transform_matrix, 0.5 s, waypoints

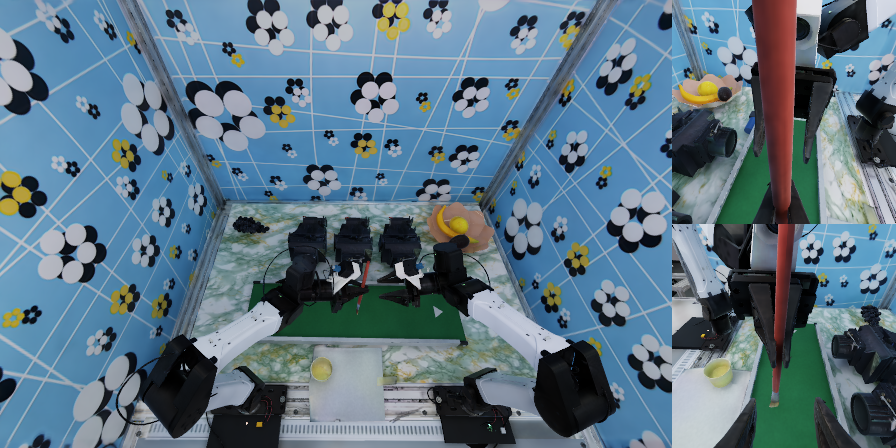R 234 -59 220, -1 97 -22, 100 2 1, 42. L 227 -4 230, 13 -97 -21, -99 -14 5, 8. Camera -105 70 923, 62 0 -78, 1 -100 0
right matrix: -0.017 1.000 -0.014 0.234 0.224 0.017 0.974 -0.059 0.974 0.014 -0.224 0.220; gripper: 0.042
left matrix: 0.083 -0.988 0.128 0.227 -0.199 -0.143 -0.970 -0.004 0.976 0.055 -0.209 0.230; gripper: 0.008

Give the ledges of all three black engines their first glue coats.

right matrix: -0.007 1.000 -0.025 0.232 0.224 0.026 0.974 -0.059 0.975 0.002 -0.224 0.220; gripper: 0.041
left matrix: 0.021 -0.991 0.132 0.228 -0.163 -0.134 -0.978 -0.005 0.986 -0.001 -0.164 0.246; gripper: 0.000
